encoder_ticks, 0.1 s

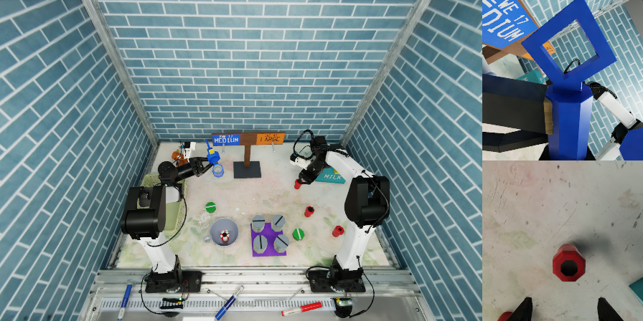R joints 4 114 93 -59 -9 -43, 416 -248 101, 16 17 -97, 75 -67 1, 54. L joints 4 104 47 77 70 -83, 400 171 251, 38 -92 12, -45 -7 89, 23. Camera -128 61 883, 64 -1 -77, 0 -100 1
2094,3342,3107,1375,1946,1556,54,2088,3233,2579,2929,2846,1109,23

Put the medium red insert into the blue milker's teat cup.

2089,3344,3118,1377,1934,1543,55,2088,3233,2579,2929,2846,1109,0
